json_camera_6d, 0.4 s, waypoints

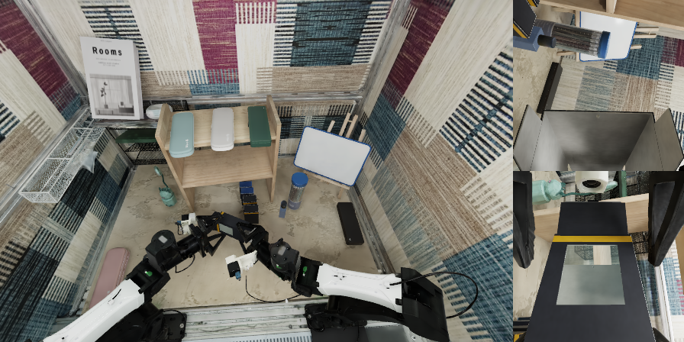R -51 197 695, -74 -42 53, 0 -78 -62, 61. L -119 185 710, 77 -38 51, 2 -79 -61, 92. Camera 900, 0 -64 -77
{"right": {"position": [-0.051, 0.197, 0.695], "rotation": [-0.676, 0.458, -0.578, 0.002, -0.782, -0.623], "gripper": 0.061}, "left": {"position": [-0.119, 0.185, 0.710], "rotation": [-0.640, -0.476, 0.603, 0.016, -0.793, -0.610], "gripper": 0.092}}

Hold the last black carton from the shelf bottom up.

{"right": {"position": [-0.051, 0.197, 0.695], "rotation": [-0.676, 0.458, -0.577, 0.002, -0.782, -0.623], "gripper": 0.059}, "left": {"position": [-0.106, 0.178, 0.720], "rotation": [-0.642, -0.478, 0.600, 0.014, -0.789, -0.614], "gripper": 0.092}}
